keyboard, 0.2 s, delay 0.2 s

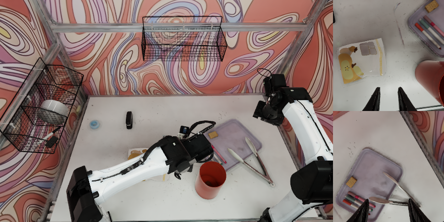R 406 649 494, 21 91 36, 87 -1 -49, 56. L 37 681 332, 0 87 49, 98 11 -19, 27. Camera 890, -1 77 64, 100 1 0

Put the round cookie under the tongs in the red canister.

R> x1 L> a27 w8 k1
